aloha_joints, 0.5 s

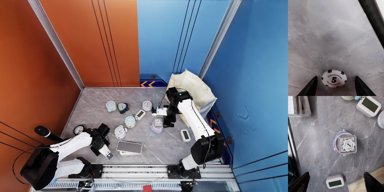R joints 15 89 87 -83 -14 -68, 263 -192 210, 3 26 -97, 99 -11 0, 93. L joints -28 71 29 -48 0 102, 136 231 15, -1 1 -100, -77 64 1, 61. Camera -120 -59 901, 65 0 -76, 0 -100 0
[-0.489, 1.241, 0.507, -0.841, -0.002, 1.778, 0.64, 0.267, 1.546, 1.517, -1.449, -0.244, -1.191, 0.99]

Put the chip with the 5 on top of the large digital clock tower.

[-0.491, 1.253, 0.492, -0.802, -0.006, 1.774, 0.21, 0.267, 1.546, 1.517, -1.449, -0.244, -1.191, 1.00]
